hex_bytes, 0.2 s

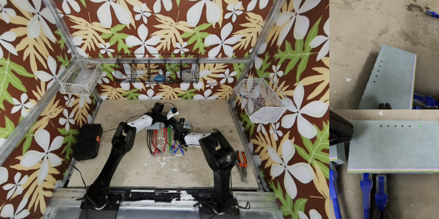R 100 864 511, 6 78 63, 100 0 -9, 6. L 70 839 596, 87 49 7, 16 -14 -98, 0. Camera 886, -1 76 65, 100 2 0

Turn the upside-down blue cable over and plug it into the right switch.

8077FD804800800800FFF75E8038337F87A77B2FFF
